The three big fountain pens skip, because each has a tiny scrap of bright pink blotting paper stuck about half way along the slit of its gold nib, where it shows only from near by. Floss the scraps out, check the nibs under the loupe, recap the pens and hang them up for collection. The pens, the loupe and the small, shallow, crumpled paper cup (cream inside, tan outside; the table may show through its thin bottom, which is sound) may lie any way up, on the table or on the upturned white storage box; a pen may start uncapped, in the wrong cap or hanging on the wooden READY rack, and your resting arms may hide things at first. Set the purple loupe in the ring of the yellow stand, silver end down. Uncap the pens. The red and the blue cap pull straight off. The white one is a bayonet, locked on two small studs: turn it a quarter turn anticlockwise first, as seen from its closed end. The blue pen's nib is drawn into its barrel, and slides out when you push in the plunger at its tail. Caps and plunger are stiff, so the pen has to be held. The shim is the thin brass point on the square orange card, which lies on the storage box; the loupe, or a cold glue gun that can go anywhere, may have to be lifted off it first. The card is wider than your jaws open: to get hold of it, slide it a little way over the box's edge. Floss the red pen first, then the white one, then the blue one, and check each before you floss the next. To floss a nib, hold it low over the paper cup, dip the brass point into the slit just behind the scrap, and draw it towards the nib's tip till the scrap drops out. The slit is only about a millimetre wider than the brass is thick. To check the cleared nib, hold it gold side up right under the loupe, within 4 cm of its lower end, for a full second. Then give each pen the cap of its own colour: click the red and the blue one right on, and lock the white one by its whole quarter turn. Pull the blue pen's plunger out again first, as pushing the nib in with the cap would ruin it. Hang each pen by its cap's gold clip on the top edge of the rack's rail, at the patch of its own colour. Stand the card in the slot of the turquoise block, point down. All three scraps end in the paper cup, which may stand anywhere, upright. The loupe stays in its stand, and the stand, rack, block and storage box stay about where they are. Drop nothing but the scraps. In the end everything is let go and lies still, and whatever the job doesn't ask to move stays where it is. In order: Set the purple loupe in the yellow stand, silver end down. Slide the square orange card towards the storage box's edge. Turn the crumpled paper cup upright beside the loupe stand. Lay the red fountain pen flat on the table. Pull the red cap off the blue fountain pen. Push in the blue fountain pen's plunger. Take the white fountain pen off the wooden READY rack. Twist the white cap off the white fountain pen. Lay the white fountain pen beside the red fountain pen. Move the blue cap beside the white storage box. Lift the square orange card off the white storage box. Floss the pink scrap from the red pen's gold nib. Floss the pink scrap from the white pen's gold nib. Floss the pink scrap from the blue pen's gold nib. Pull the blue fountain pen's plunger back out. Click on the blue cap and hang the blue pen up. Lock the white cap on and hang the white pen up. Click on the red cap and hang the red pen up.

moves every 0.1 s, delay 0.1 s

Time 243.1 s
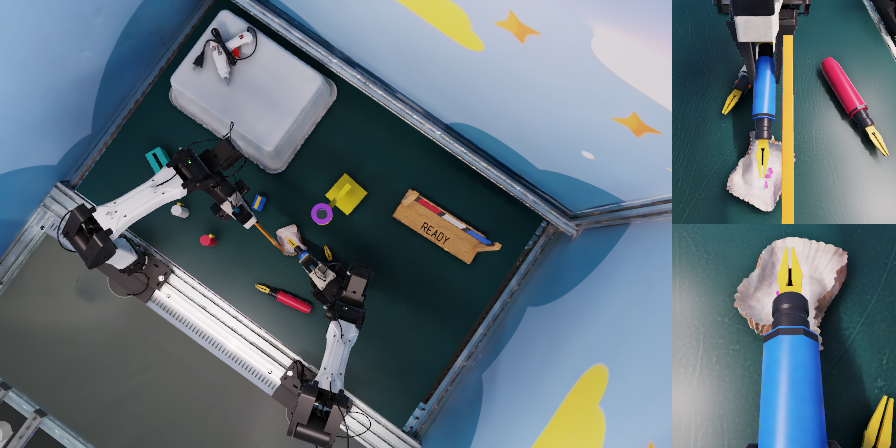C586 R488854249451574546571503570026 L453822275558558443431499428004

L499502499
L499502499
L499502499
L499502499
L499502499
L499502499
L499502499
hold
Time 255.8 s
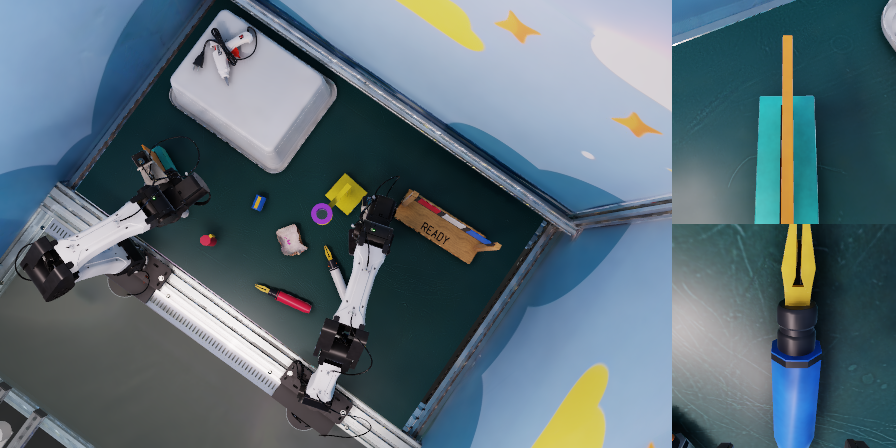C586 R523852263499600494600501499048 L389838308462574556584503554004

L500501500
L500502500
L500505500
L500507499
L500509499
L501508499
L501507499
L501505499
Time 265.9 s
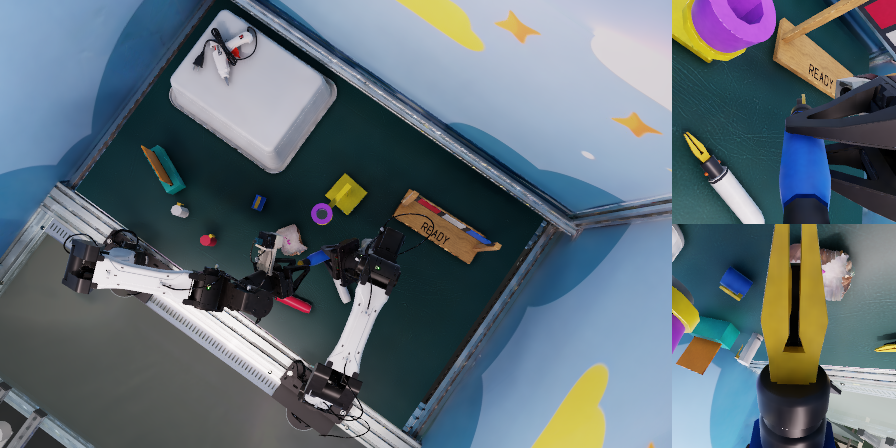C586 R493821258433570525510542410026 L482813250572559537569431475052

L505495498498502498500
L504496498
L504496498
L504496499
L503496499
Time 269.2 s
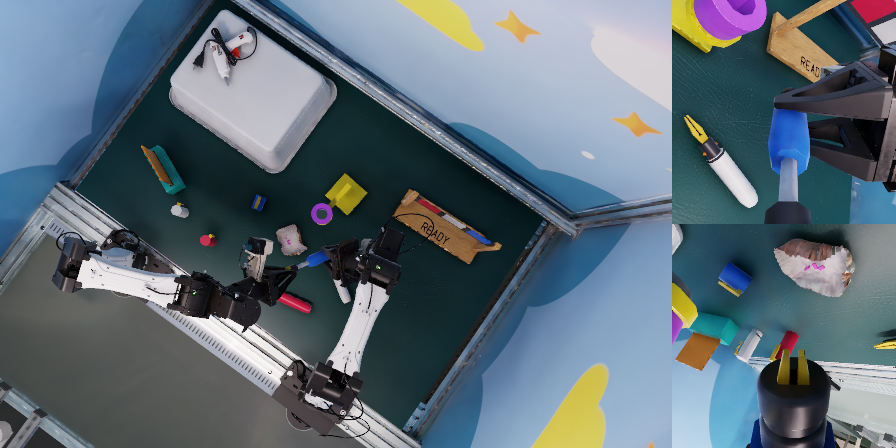C586 R493821257432569524510542410026 L478807246573559535568430476019

L491490499
L491490499
L491490499
L491490499
L491490499
L492491500
L495493500
L499496501
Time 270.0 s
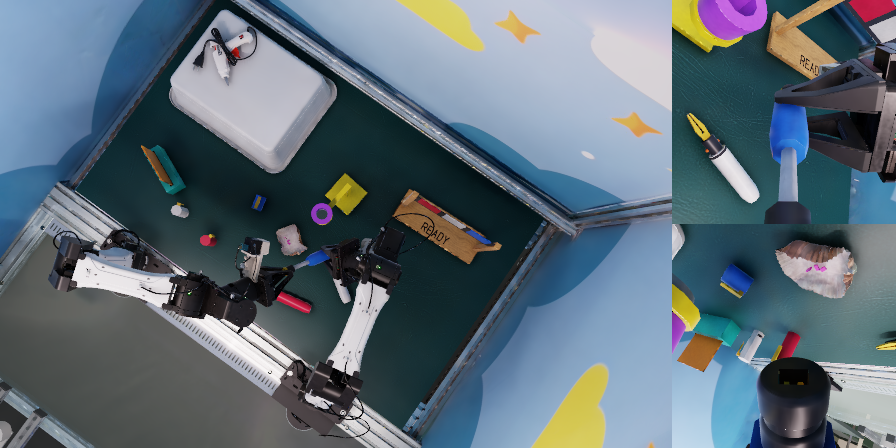C586 R493821258432569525509542410026 L476805246573559534567430475019

R501502500 L500496500
L500496501
L500496500
R501501499 L500496500
R502501499 L500496500
R502501499 L500496500
R502501499 L500496500
R502501499 L500497500
R502501499 L500497501
R502501500 L501497501
R502501500 L501497501
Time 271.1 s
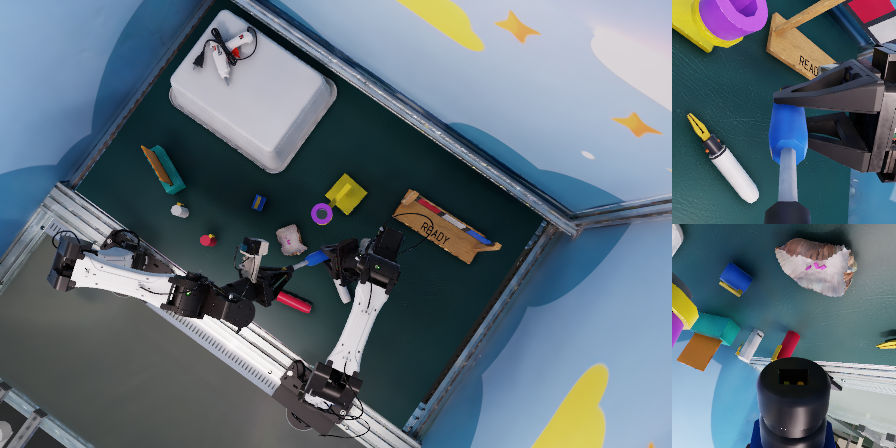C586 R492821258432569525509542410026 L475805246574558535567430475019

R502501500 L501497501
L501497501500500499522
R502501500 L501497501500500499522
L501497501500500499519
R490494499500499505490 L503507500
R483491497499498509490 L504519498500501507500
R484490497499498509490 L504522498500501508500
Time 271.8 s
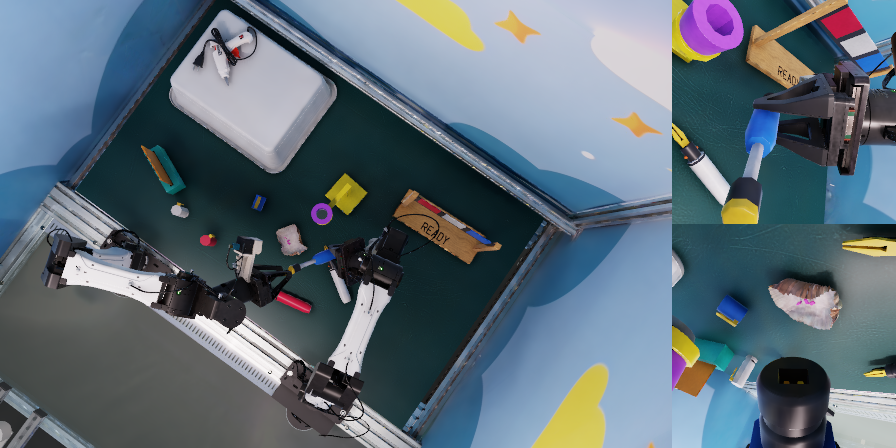C586 R497824258439575526512541410026 L475799246578552535562425476039

R485490498500499509490 L503520498500501507500
R487491500500499508490 L501516498500501506500
R490492501501500506490 L494506497499501504500
R494494501501500504490 L489498495
R495495501501500503490 L480494494500500502500
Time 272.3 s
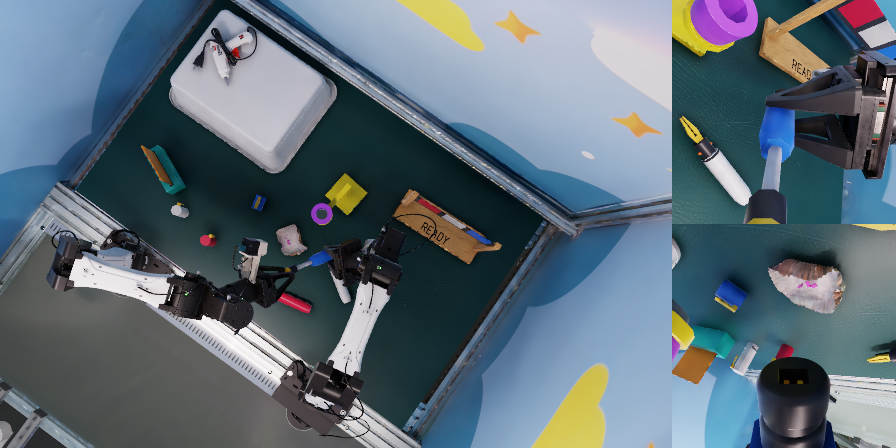C586 R494822258434571525511541410026 L475804246574557535567430475039

R499496501502500501490 L473487493500500501500
R502491498511495495490 L469497506502499505517
R504485494520491490490 L467511522505497509517
R505477490530486485490 L470530534508496513510
R506468488537483481490 L472546540510496518500
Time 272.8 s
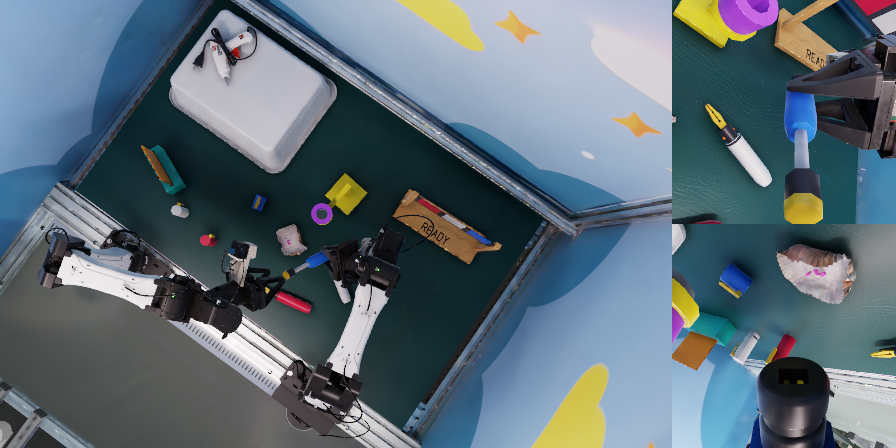C586 R493821256433569526516548414026 L467804245571561535570434473056

R508462487544480475490 L473555544512498521500
R511461488549478470490 L473556545512499522500
R511461488551476466490 L472559546512500522500
R512460490552476462490 L474558545512501522500
R513461491551476459490 L476559545512501522500
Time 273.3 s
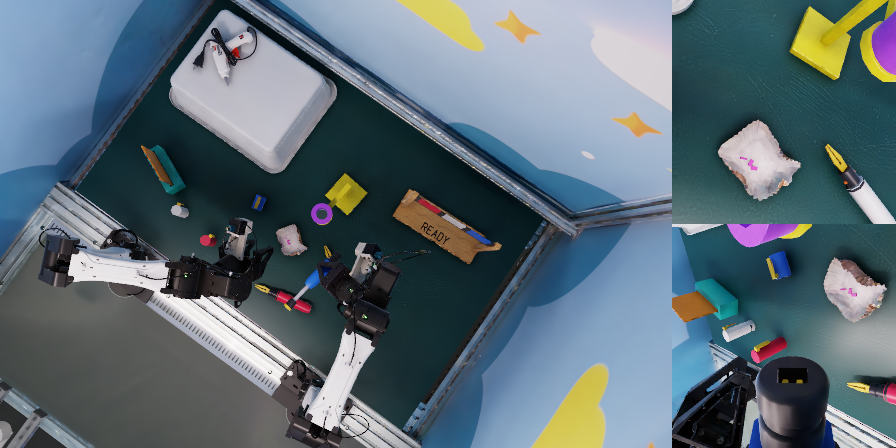C586 R493807248443567547550574455026 L456826263550573547587460470056

R514461491550477456490 L479561544512502522500
R514460492548478454490 L479561544512502522500
R514459492547479452490 L479559544512502522500
R513465495539483458490 L484545536511502517500
R512472498531487465490 L488533530510501513500
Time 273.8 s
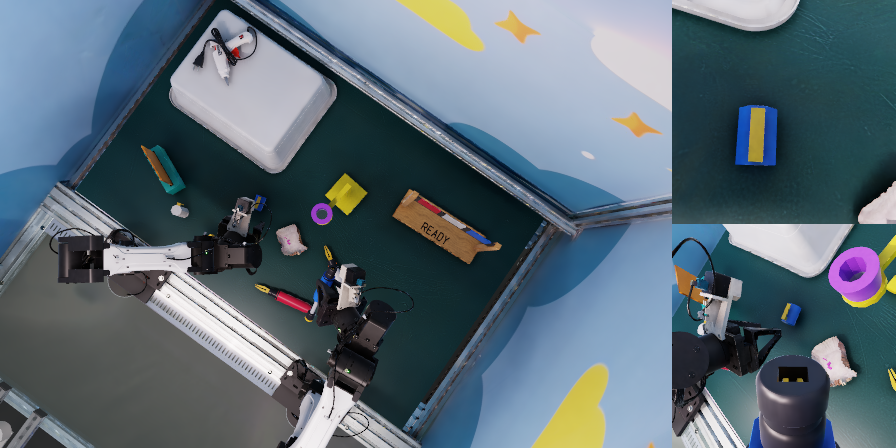C586 R495793242456558569586550512026 L446851280526579556594492467056

R510483503521492476490 L493516518508501506500
R509491505513496485490 L496507512507501503500
R509495506509499491490 L495502507505500501500
R509494505507501493490 L494502506504499502500
R509495505506502494490 L492503506503499502500
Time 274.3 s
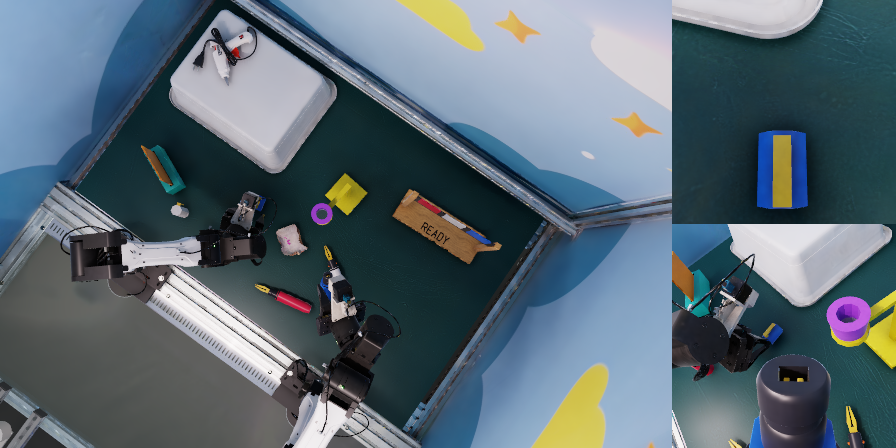C586 R495788241460553575591528529026 L446856285523577559593500464056

R508495505506502495490 L491504506503499502500
R507495504505502496490 L492503505503499502500
R506495503504502496490 L496501503
R504496502502501497490 L499499502
R503499501
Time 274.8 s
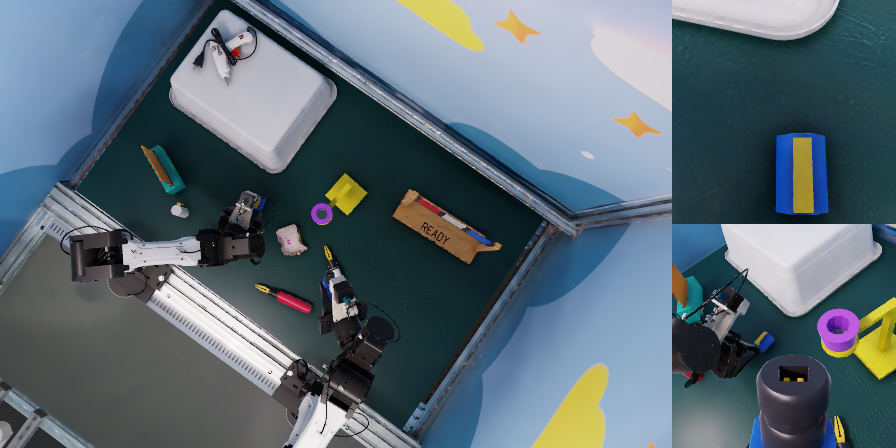C586 R497787242462551578593523530026 L444857286521576562594503465056

R502501500
hold
hold
hold
hold
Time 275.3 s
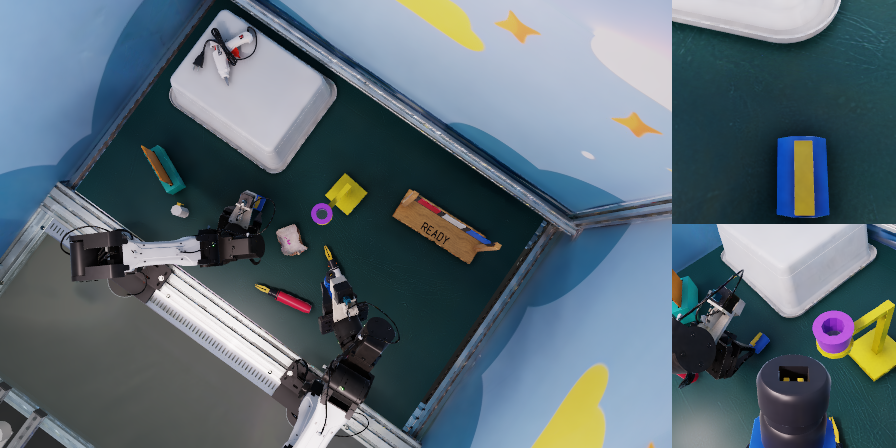C586 R497787242464551578593522529026 L444857287521575562594503465056

hold
L501501499499500500491
L502502499499500500491
L504504498499501500495
L506507498
L508511500
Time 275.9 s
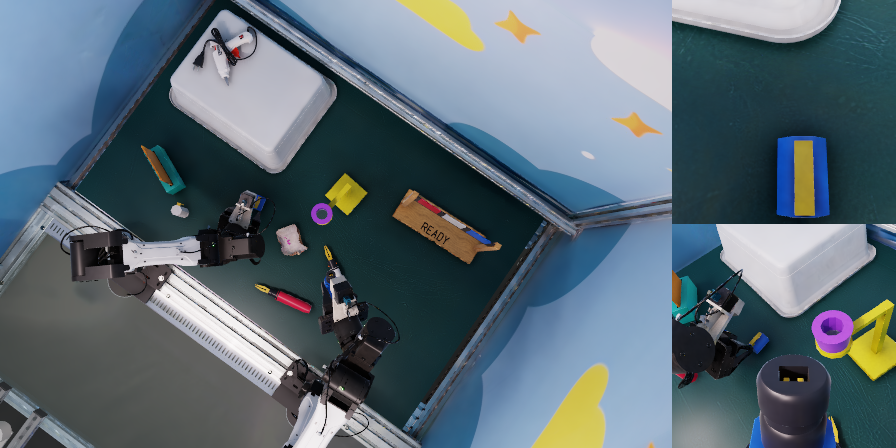C586 R498787242464551578593522529026 L444857287521575562594503465048

L509514503
L511518509
L512520514
L511518512
L511515508499503498500
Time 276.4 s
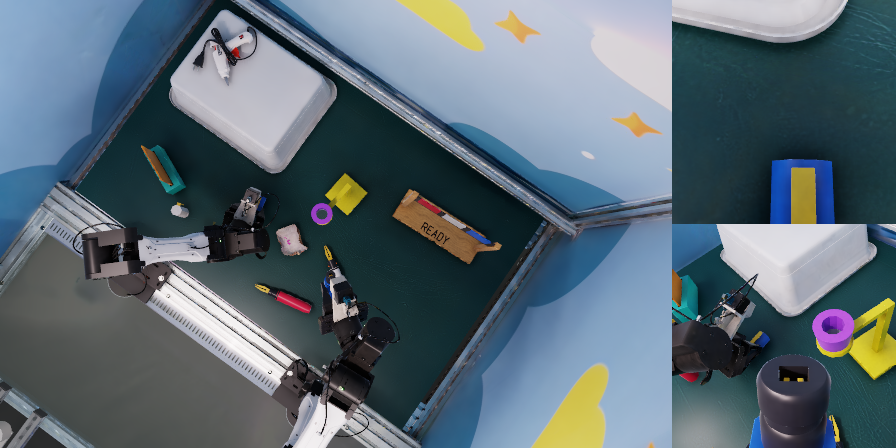C586 R497787242464551578593522529026 L446863290519575563594505466048

L509509502499503498500
L508506499498503498500
L506505498498502499500
L504505498
L503505497
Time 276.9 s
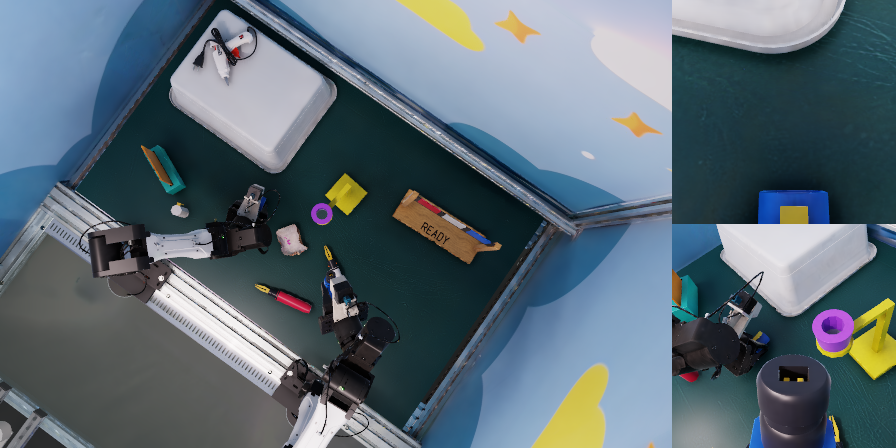C586 R498787242464551578593522529026 L448865292521575563593504465048

L502505497
L502504498
L502502498
L502501499499501500460
L501501499499501500460
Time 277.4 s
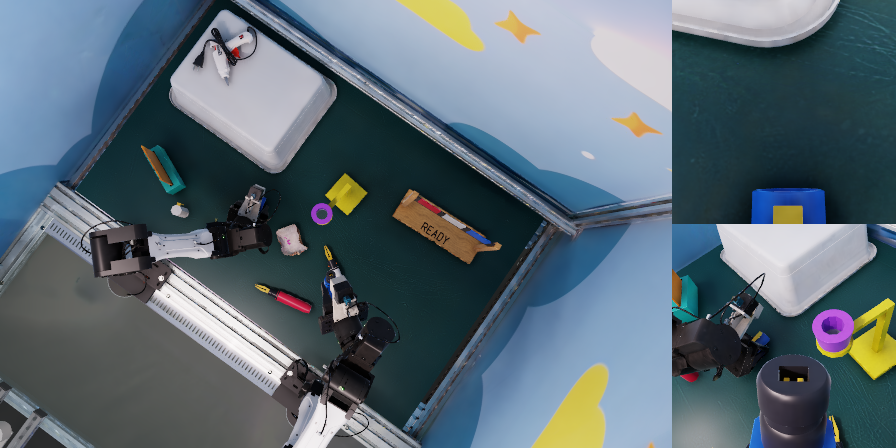C586 R498787242464551578593522529026 L448866292521575562593503464030

L501501499499501500471
L501501499499500500475
L501501499499500500475
L500501499499500500475
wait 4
R500495499504498494490 L500494499
R500491497508496487490 L500487499
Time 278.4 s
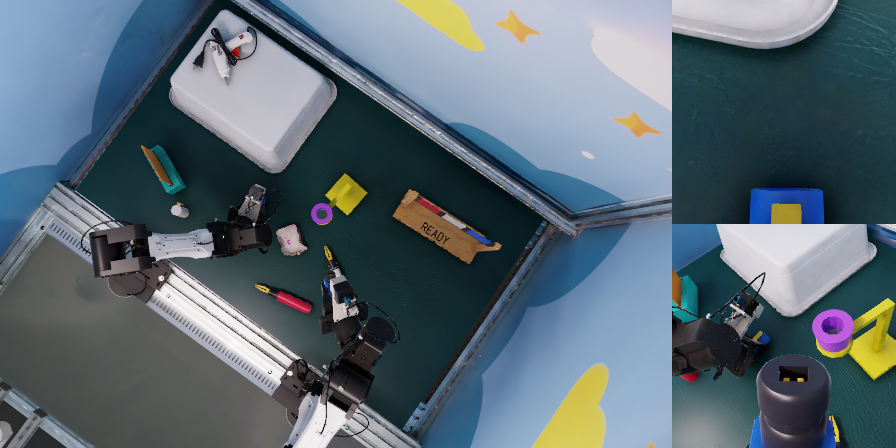C586 R498787242464551578593522529026 L448866292522575562593503464027

R499481494515493473490 L501470495498500497490
R498472490522490460490 L502454491498501494490
R498465488527488450490 L506435480495501484490
R498463489529487446490 L510424471492501476490
R500466491528489444490 L511422460487503471490
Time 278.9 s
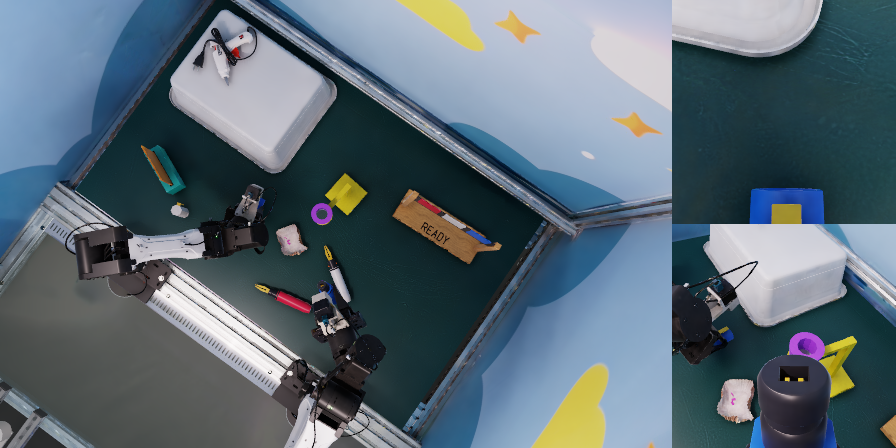C586 R497779238473546585590481539026 L449856288528578557592495462027

R502468493527491443490 L511425454484504469490
R503470494526494443490 L511426452481505468490
R504470494526496443490 L512426451480505468490
R504469494525498444490 L513424451479507469490
R504468494525500445490 L513422451478508469490
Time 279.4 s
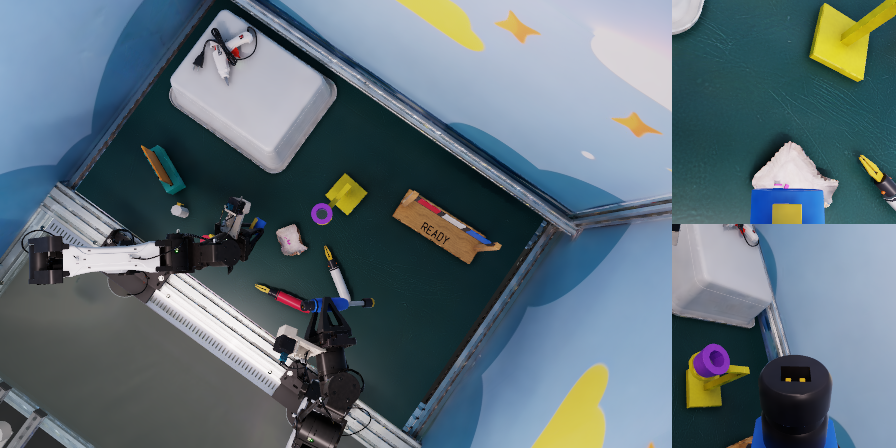C586 R496765234487528595549418530026 L454830270560571537579453461027

R499472496521500455490 L512427455478508471490
R495477498518499465490 L510431458479508473490
R488487502512496478490 L511427456479510473490
R483493503508493486490 L513419452477512471490
R484496502505494492490 L513409449476514469490
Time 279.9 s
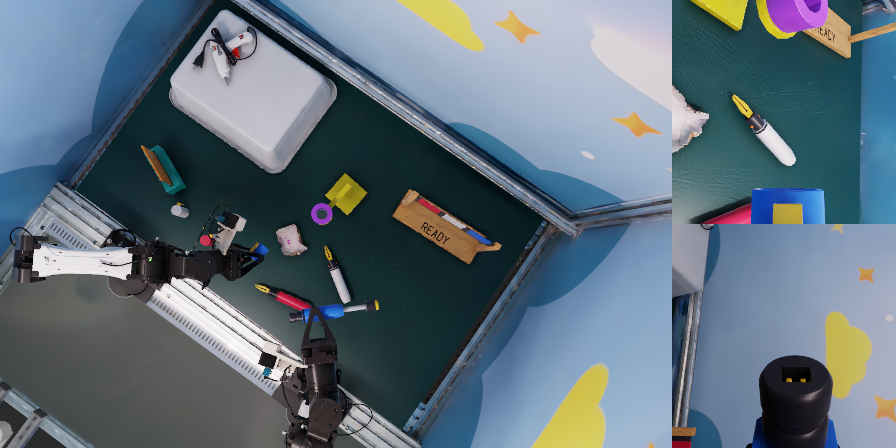C586 R491756231488510599505401511026 L459809253581558511558425469027

R489497502504496496490 L512404449475516468490
R496498502503499498490 L510402448475518469490
R500498501503501499490 L509402448474519469490
R502499502503502499490 L508402448475520470490
R502499502503502499490 L508405448475521472490
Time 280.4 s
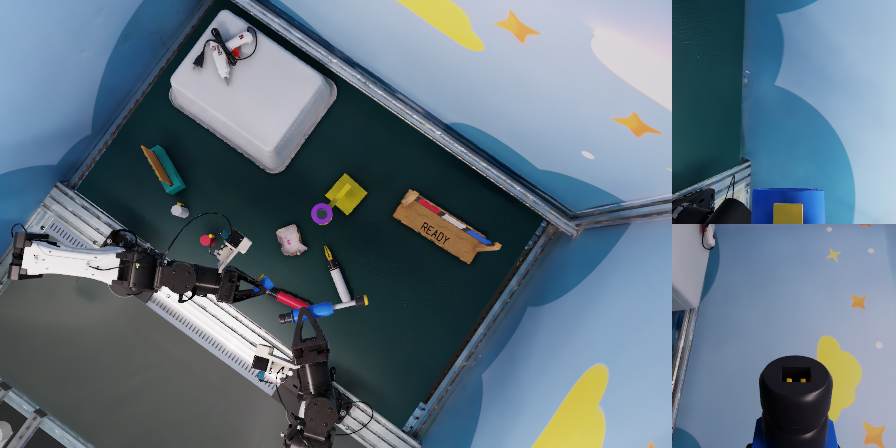C586 R487756231482509598500400510026 L464783234593532479529405486027

R502499502503502499490 L505419457480519477490
R502499501503502499490 L501429466483515480490
R502499501 L495445480489509484490
R502499500 L493457488492505487490
R501499501 L492466495495502489490
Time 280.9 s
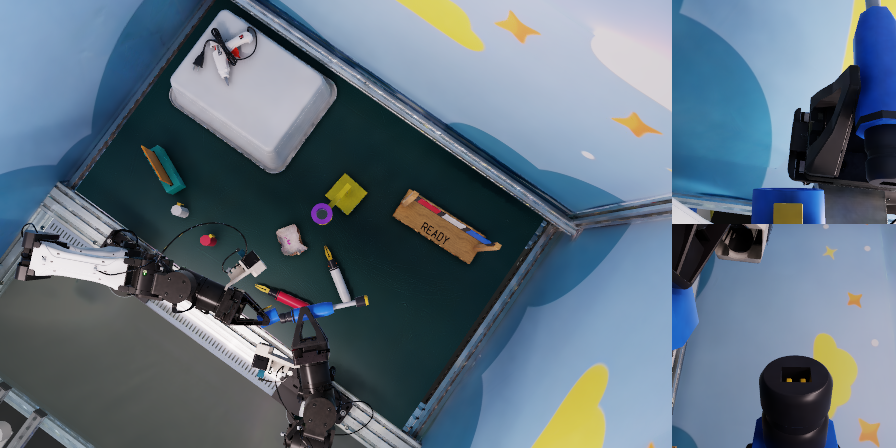C586 R487755231484507598499400507026 L469766221590511458513401502027

L493470497496501490490
L494471498497500490490
L494472499497500490490
L494475499498500491490
L495479501499499493490
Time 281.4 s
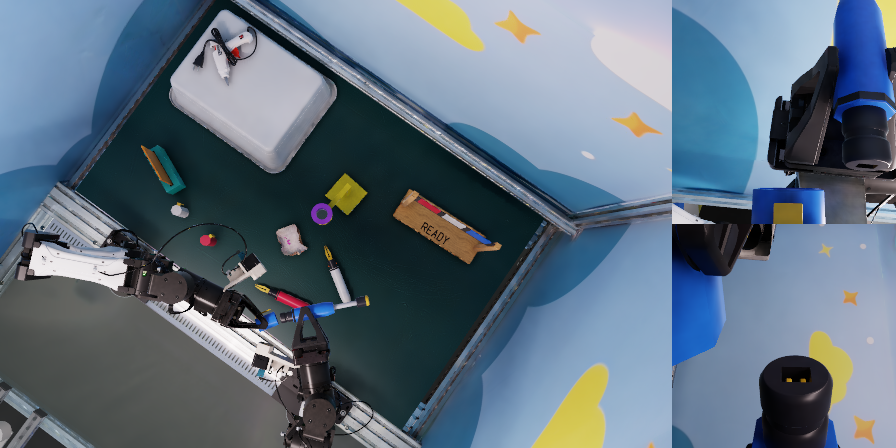C586 R487755231484506599499400506026 L468762219589506456509400504027

L495486501499499496490
L495491502
L497496502
L499500502
L501502501
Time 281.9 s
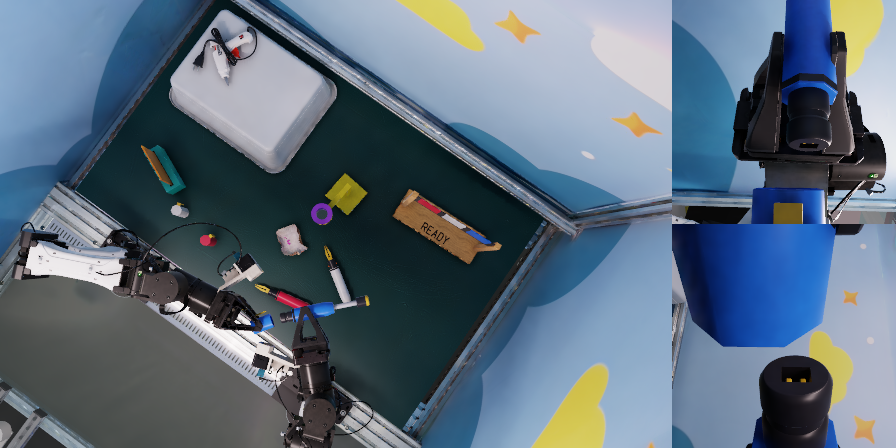C586 R487755231484506599499400506026 L467757219590500455503400506027

L501503501
L501503500
L501503500
L501503500
L501503500
L500503500
L500503500
L500503500
L500503500
L500502500
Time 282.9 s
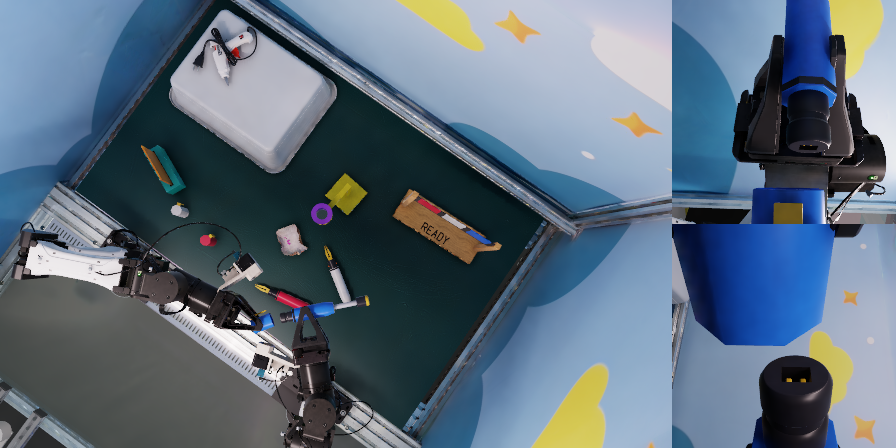C586 R487755231484506599499400506026 L467757219590501456504400505027

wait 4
R495501499499498501490 L500497500502504498490
R490501499499496501490 L500493501504507496490
R492500499500496501490 L500493500503506496490
R496499499 L500494500503504496490
L501497497503503497490
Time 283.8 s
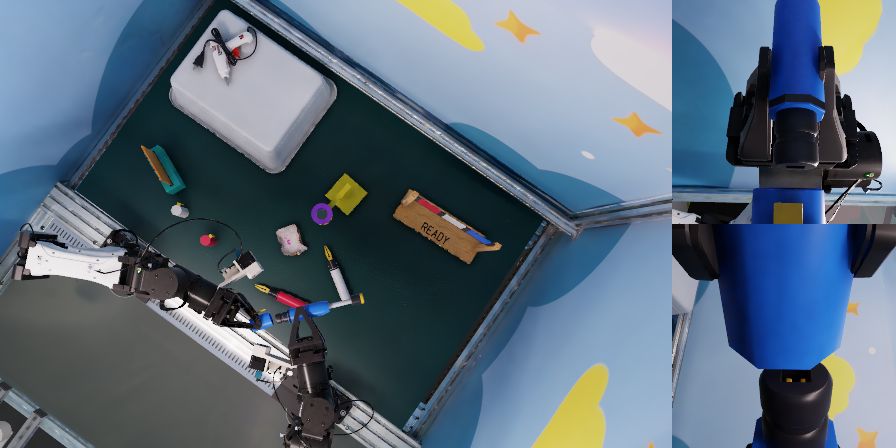C586 R485755231481507598499400507026 L467756220588500453503400505027

L502498498502502497490
L503498499502502497490
L503498500502501498490
L503499500
L503499500
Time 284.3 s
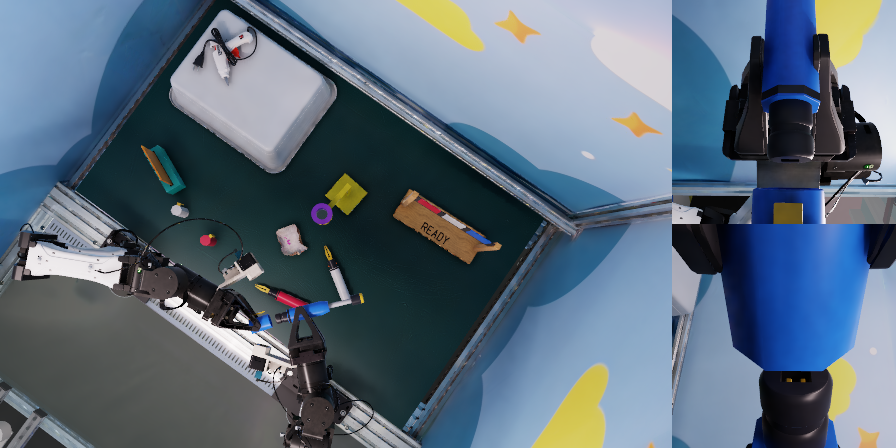C586 R485756231480507598499400507026 L466756219587500451502400503027

L502498500
L501498500
L500498501
hold
hold
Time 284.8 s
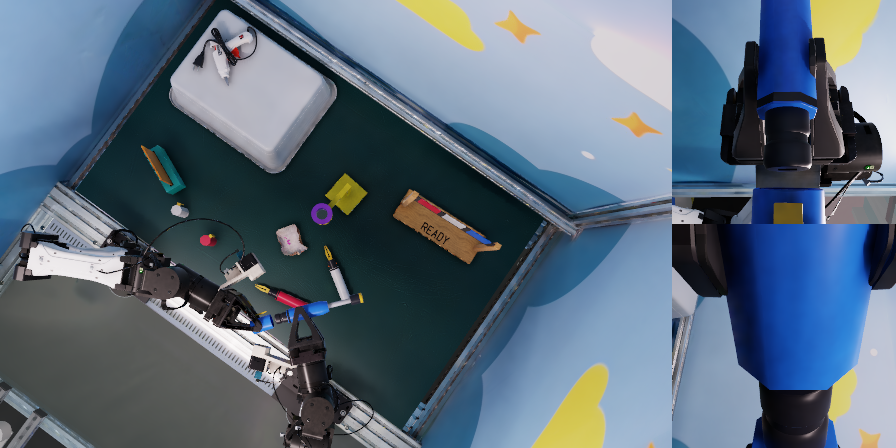C586 R484755231480507598500400507026 L467756219587499451501400502027

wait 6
L500500499
L500499497
L500499497
L500500498
L501501499
L501502498
L501502498
R499500500 L500502498
R496500500499498499490 L501503498
R492500499500497499490 L501502498
R490500499500496499490 L501502499
